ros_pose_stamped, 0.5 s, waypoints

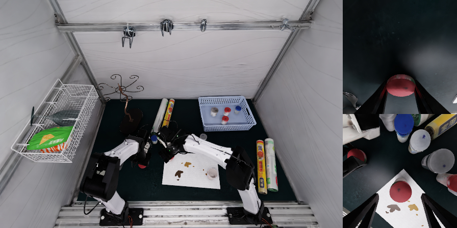R 291 76 88, 21 20 -96, 68 -74 -1, 84. L 264 231 13, 1 0 -100, -27 -96 0, 52. Camera -83 62 905, 62 0 -78, -1 -100 -1
right_pose: {position: {x: 0.2913, y: 0.0760, z: 0.0877}, orientation: {x: -0.921, y: -0.359, z: -0.137, w: 0.056}}
right_gripper: {position: 0.0844}
left_pose: {position: {x: 0.2642, y: 0.2312, z: 0.0131}, orientation: {x: 0.991, y: -0.137, z: 0.004, w: 0.000}}
left_gripper: {position: 0.0523}

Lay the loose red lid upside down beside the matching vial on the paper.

right_pose: {position: {x: 0.2871, y: 0.0177, z: 0.1463}, orientation: {x: -0.896, y: -0.203, z: -0.064, w: 0.390}}
right_gripper: {position: 0.0899}
left_pose: {position: {x: 0.2632, y: 0.2112, z: 0.0958}, orientation: {x: 0.979, y: -0.181, z: 0.072, w: 0.058}}
left_gripper: {position: 0.0450}
